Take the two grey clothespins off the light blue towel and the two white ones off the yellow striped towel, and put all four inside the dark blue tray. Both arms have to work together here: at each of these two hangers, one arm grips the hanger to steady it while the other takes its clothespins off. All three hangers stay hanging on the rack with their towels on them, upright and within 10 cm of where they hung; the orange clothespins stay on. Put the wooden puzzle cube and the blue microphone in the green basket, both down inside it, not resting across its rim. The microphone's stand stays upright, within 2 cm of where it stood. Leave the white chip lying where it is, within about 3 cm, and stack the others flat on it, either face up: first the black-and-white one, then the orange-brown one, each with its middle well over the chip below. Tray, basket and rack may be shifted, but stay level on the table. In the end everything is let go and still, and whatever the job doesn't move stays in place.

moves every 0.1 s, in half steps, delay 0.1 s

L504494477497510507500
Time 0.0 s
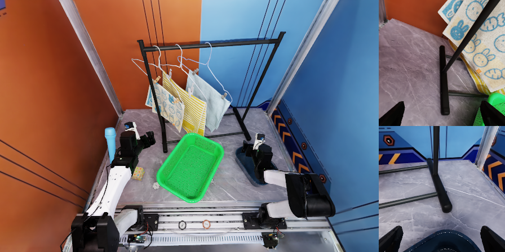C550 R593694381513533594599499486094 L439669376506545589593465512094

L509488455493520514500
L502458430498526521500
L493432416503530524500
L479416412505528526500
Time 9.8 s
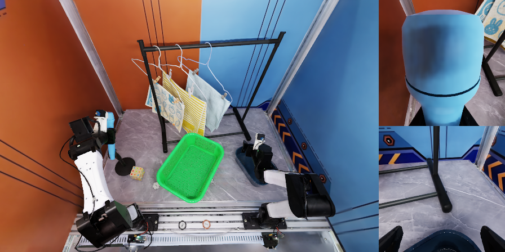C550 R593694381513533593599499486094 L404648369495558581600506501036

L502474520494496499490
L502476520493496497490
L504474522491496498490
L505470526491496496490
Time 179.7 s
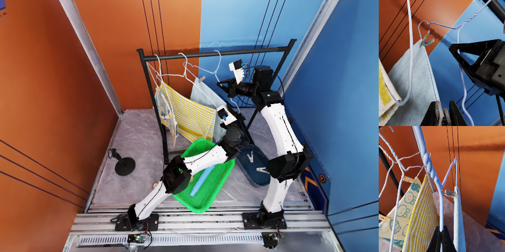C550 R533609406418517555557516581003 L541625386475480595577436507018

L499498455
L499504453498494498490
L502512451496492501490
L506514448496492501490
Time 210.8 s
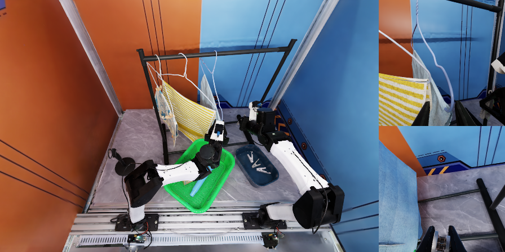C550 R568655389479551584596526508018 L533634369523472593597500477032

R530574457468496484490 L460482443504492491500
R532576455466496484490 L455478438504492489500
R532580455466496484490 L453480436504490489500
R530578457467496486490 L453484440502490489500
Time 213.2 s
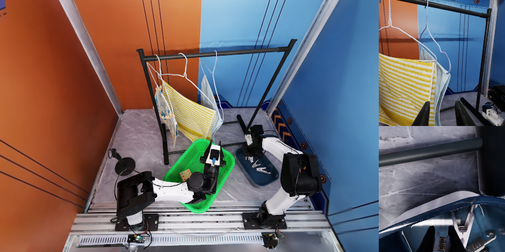C550 R586712370498597526600502500018 L526638345521471593597499478032

R502532487491498498490
R501532485491498498490
R501528485491498498490
R501524485491498498490
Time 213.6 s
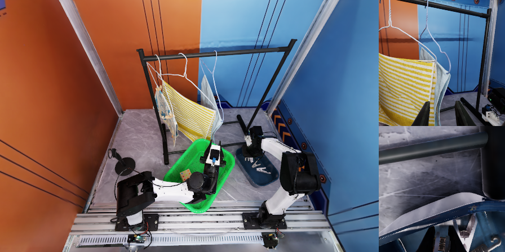C550 R586714370498597525600502500018 L526638345521471593597499478032

R501524485491498498490
R501524485491498498490
R501524485491498498490
R501524485491498498490
R501524485491498498490
R501524485491498498490
R501524485491498498490
R501524484491498498490
R501522484491498498490
R501522484491498498490
R503522483491498498490
R503522483491498498490
R501522484491498498490
R501522484491498498490
R503522483491498498490
R503522483491498498490
R503522483491498498490
R502522481489498498490
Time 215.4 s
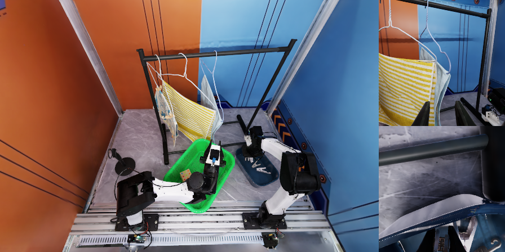C550 R586715370498596526600502501017 L526638345521471593597499478032

R502522481489498498490
R502512481489498498490
R502500481489500498490
R502500481489500498528
R503500485491500498528
R502498487493500497520
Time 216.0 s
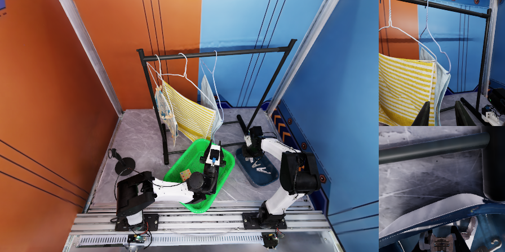C550 R586715370498597525600501501034 L526638345521471593597499478032

R500494492
R501494494
R501494494
R501466485491500498500
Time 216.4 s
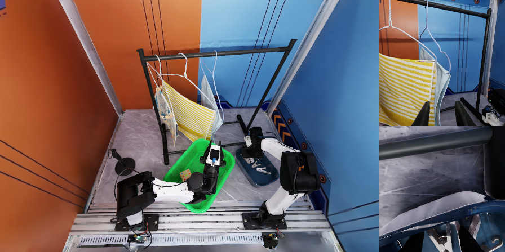C550 R586716369499597524600501501044 L526638345521471593597499478032

R501438475487500498500
R499406476490500500506
R498384480498500500506
R497366472504500501518
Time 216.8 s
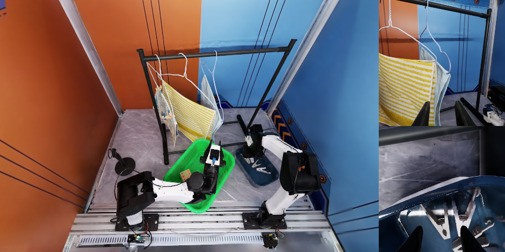C550 R587710366500599516600500501048 L526638345521471593597499478032

R496360460504500501515
R496358460509500502524
R496356468513500502516
R496398478511500502508
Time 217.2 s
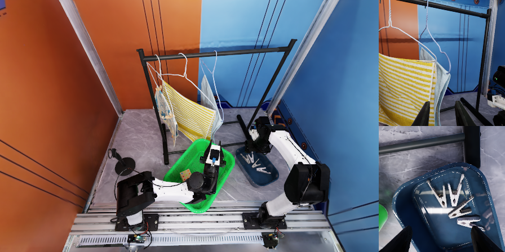C550 R587690362500598519600500501075 L526638345521471593597499478032

R495438485507500503500
R495474487
R495482495
R495480503507500503500
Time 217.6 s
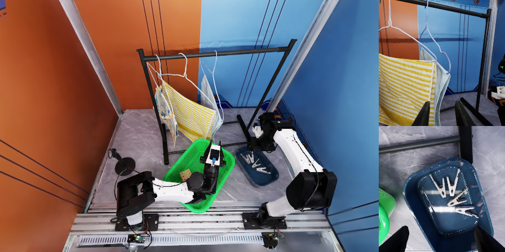C550 R587682359500598519600500501079 L526638345521471593597499478032

R495478507509500502500
R496478509509500502500
R495480507509500502500
R495486505506500501500
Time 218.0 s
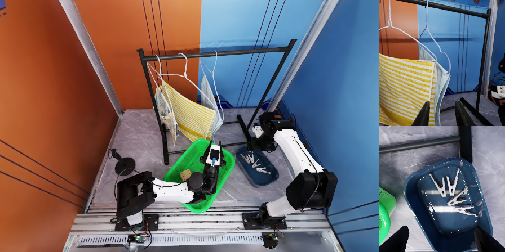C550 R587681360500598520600500501079 L526638345521471593597499478032

R496492503
hold
hold
hold
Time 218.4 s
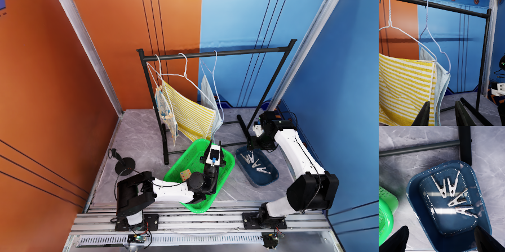C550 R587680360500598522600500502079 L526638345521471593597499478032

hold
hold
hold
hold
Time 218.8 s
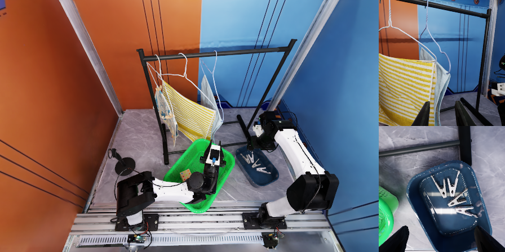C550 R587680360500598522600500502079 L526638345521471593597499478032

hold
hold
hold
hold
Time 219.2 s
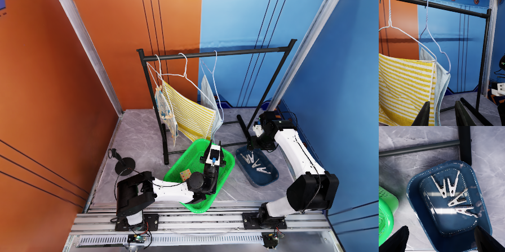C550 R587680360500598522600500502079 L526638345521471593597499478032

hold
hold
hold
